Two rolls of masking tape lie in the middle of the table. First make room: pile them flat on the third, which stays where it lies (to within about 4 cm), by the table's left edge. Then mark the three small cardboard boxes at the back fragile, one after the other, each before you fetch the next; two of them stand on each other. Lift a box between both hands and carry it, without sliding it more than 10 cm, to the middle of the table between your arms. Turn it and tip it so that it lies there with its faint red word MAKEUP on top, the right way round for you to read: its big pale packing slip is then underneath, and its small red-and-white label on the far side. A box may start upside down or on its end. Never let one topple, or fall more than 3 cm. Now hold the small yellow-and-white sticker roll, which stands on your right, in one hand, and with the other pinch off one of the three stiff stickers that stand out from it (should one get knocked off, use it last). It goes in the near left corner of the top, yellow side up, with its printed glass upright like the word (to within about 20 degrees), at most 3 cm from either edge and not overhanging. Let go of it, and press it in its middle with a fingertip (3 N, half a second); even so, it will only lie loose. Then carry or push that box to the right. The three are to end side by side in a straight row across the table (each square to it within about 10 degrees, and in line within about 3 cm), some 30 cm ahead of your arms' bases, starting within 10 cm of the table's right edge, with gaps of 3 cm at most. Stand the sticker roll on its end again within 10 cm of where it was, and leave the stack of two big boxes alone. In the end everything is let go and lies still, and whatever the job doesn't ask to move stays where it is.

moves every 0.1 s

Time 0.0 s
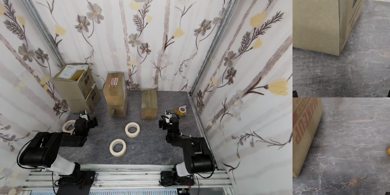C548 R548698374494548587599491512096 L394700373477543587597499526095

L507499493498502501460
L514498486495504502460
L524495476493507503479
L529493470491509504500
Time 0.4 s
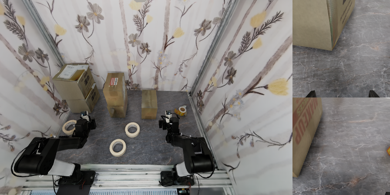C548 R548698374494548587599491512096 L400698369482545587598500520055

L523499473491507504500
L521506470487507505500
L522511466484507506500
L527508462484508507500
